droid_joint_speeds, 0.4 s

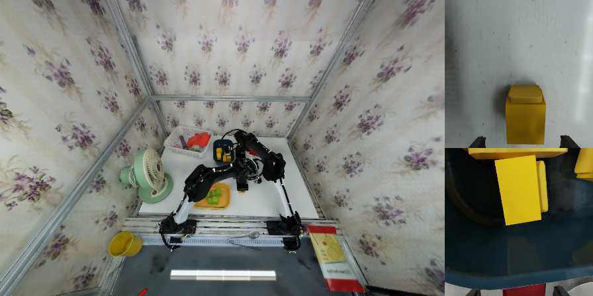R joints 25 143 132 -70 -3 -62, 461 -62 57, 13 14 -98, 99 -3 13, 47. L joints -59 121 98 -59 5 32, 221 -73 62, 1 -14 -99, -100 0 -1, 49. Camera -148 66 854, 66 -1 -75, 1 -100 2

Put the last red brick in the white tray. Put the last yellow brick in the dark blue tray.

[0.00, 0.02, -0.05, 0.07, -0.01, 0.02, 0.47, 0.00, 0.04, -0.04, 0.06, 0.00, 0.00, 0.44]
